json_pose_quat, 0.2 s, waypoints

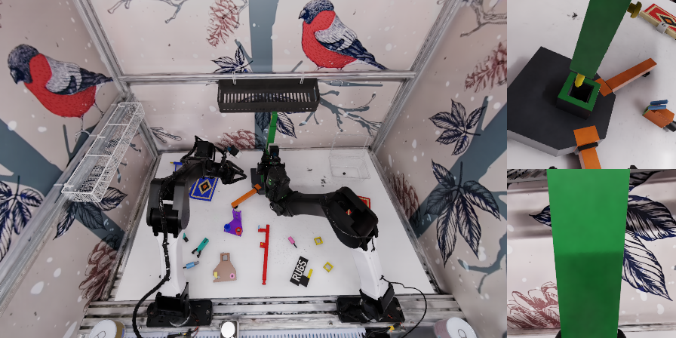R 509 -1 229, 100 3 8, 3 -100 -7, 24. L 479 108 132, 18 -87 -47, -91 -33 26, 36. Camera -126 65 876, 65 -1 -76, -2 -100 -1
{"right": {"position": [0.509, -0.001, 0.229], "rotation": [0.038, -0.678, 0.016, -0.734], "gripper": 0.024}, "left": {"position": [0.479, 0.108, 0.132], "rotation": [0.382, 0.737, -0.436, 0.347], "gripper": 0.036}}

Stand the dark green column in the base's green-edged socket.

{"right": {"position": [0.507, 0.000, 0.194], "rotation": [0.017, -0.700, -0.012, -0.714], "gripper": 0.000}}
